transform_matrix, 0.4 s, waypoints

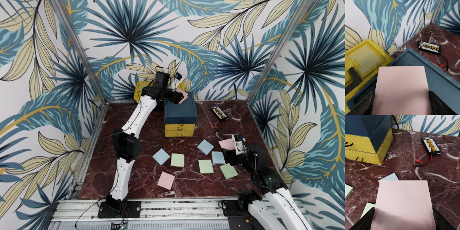R 239 -248 177, 80 20 -57, 24 -97 1, 75. L 535 16 276, 57 -57 -59, -70 -71 0, 75. Camera -101 67 882, 62 -3 -78, -2 -100 2
right matrix: 0.555 0.242 0.796 0.239 0.143 -0.970 0.196 -0.248 0.820 0.006 -0.573 0.177; gripper: 0.075
left matrix: 0.424 -0.704 0.569 0.535 -0.417 -0.710 -0.568 0.016 0.804 0.004 -0.594 0.276; gripper: 0.075

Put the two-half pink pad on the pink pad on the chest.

right gripper: 0.064
left matrix: 0.440 -0.686 0.580 0.542 -0.407 -0.728 -0.552 0.014 0.800 0.007 -0.599 0.251; gripper: 0.067
